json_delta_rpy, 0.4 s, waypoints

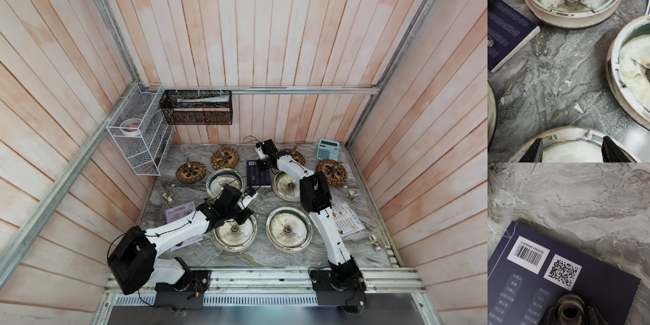R 567 -42 31, 51 23 -83, 42 -91 0, 24. L 255 42 118, 44 -55 -71, -77 -64 1, 45. Camera -138 49 907, 64 1 -77, 0 -100 -2

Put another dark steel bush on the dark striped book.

{"right": {"position": {"x": -11.5, "y": -3.0, "z": 29.2}, "rotation": {"roll": -0.1, "pitch": 0.1, "yaw": -0.1}, "grip": 0.43}, "left": {"position": {"x": 46.8, "y": 37.4, "z": -0.8}, "rotation": {"roll": 4.3, "pitch": 3.5, "yaw": 0.8}, "grip": 0.51}}
